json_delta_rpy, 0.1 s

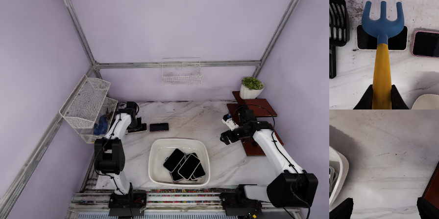R 297 -276 179, 37 17 -91, 42 -91 0, 88. L 394 297 135, 29 5 -96, 16 -99 0, 24. Camera -130 83 911, 66 2 -75, 0 -100 -2

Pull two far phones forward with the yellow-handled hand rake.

{"right": {"grip": 1.00}, "left": {"position": {"x": 8.6, "y": -4.3, "z": -2.8}, "rotation": {"roll": -0.4, "pitch": -1.2, "yaw": -2.9}, "grip": 0.00}}
